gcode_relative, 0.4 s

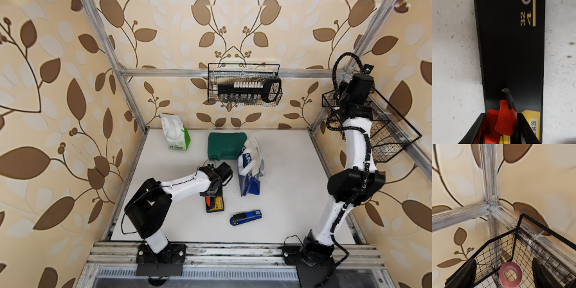R 553 -502 452, 80 -57 -16, -58 -82 1, 60. L 257 105 74, 27 5 -96, 6 -100 -4, 34. Camera -117 71 888, 64 1 -77, 1 -100 -1

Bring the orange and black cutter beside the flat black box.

T1 G91 G1 X0.0 Y0.0 Z0.0 A0.0 B0.0 C0.0 S60.7
T2 G91 G1 X1.1 Y-2.1 Z-33.6 A0.0 B-0.1 C0.4 S0.0
